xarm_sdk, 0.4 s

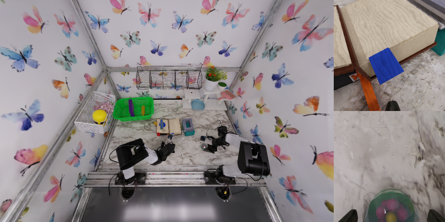R 224 -255 26, 13 48 -87, 97 -26 0, 71. L 255 23 51, 83 -34 -44, -39 -92 -1, 0. Camera -124 59 888, 64 0 -77, 0 -100 0
right.set_servo_cartesian([223.9, -255.4, 26.3, 179.9, -29.7, 75.1])
right.set_gripper_position(632)
left.set_servo_cartesian([254.9, 22.6, 51.2, -178.4, -63.8, -24.3])
left.set_gripper_position(0)

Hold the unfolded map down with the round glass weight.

right.set_servo_cartesian([223.5, -254.9, 23.4, 180.8, -29.1, 74.3])
right.set_gripper_position(572)
left.set_servo_cartesian([254.9, 22.7, 51.0, -178.5, -63.8, -24.2])
